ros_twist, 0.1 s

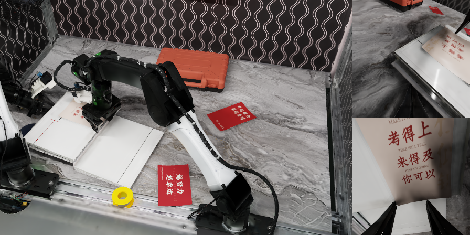R 231 148 64, 4 14 -99, 93 -37 -2, 57. L 293 344 24, 33 -76 -57, -84 -51 20, 0. Camera -569 -286 938, 70 17 -70, 23 -97 0

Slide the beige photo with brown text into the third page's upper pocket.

right_twist: {linear: {x: 0.000, y: 0.000, z: 0.000}, angular: {x: 0.00, y: 0.00, z: 0.00}}
right_gripper: {position: 0.056}
left_twist: {linear: {x: 0.000, y: 0.000, z: 0.000}, angular: {x: 0.00, y: 0.00, z: 0.00}}
left_gripper: {position: 0.000}
